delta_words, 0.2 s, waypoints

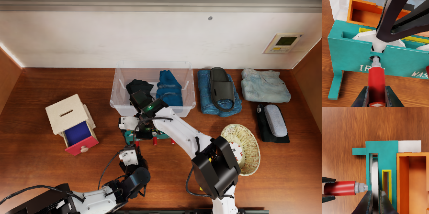R -95 717 257, -40 92 -3, -7 1 100, 6. L -96 749 197, 3 40 92, 97 -23 7, 16. Camera 820, 1 88 47, 100 -1 0

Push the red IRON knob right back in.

R left 2 up 3 near 1 tipaway 0 close 6 L left 2 away 6 tipleft 1 close 15
